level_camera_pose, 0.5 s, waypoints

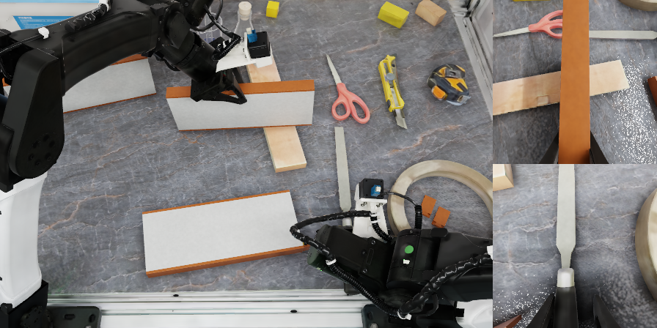R 196 711 269, 3 78 63, 100 1 -6, 36. L -1 618 502, 63 78 1, 0 1 -100, 22. Camera 727, 2 87 50, 100 -2 0
R549678317503578563600501494036 L500654375563578501500501400022

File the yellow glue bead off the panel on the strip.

R549671318504578562600500494036 L500646376566575502499504400000
